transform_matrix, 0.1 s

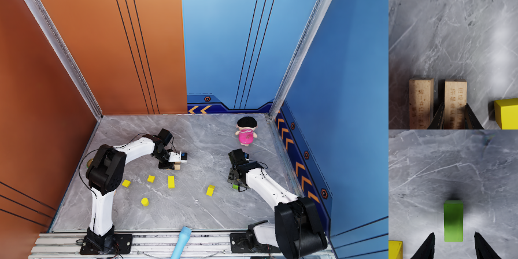R 255 -271 65, 32 -11 -94, -33 -94 0, 52. L 357 59 20, 0 -34 -94, -100 3 -1, 24. Camera -129 -65 899, 65 0 -76, -1 -100 -1
right matrix: 0.890 -0.329 0.316 0.255 -0.309 -0.944 -0.112 -0.271 0.335 0.002 -0.942 0.065; gripper: 0.052
left matrix: -0.035 -0.999 0.003 0.357 -0.940 0.032 -0.339 0.059 0.339 -0.014 -0.941 0.020; gripper: 0.024

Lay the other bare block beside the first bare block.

right matrix: 0.890 -0.328 0.317 0.255 -0.307 -0.945 -0.114 -0.271 0.337 0.004 -0.941 0.065; gripper: 0.053
left matrix: -0.037 -0.999 0.003 0.357 -0.940 0.034 -0.339 0.059 0.339 -0.015 -0.941 0.020; gripper: 0.015
